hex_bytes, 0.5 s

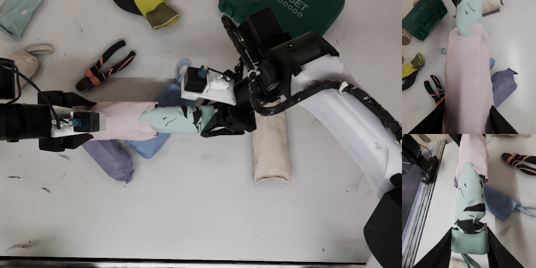R 11 616 160, -69 68 -25, -3 32 95, 52. L -206 620 159, 63 75 21, 0 27 -96, 50. Camera 737, 0 98 21, 100 0 0

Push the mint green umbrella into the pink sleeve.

8CA7F68C4800800800E49800800800800800800E44
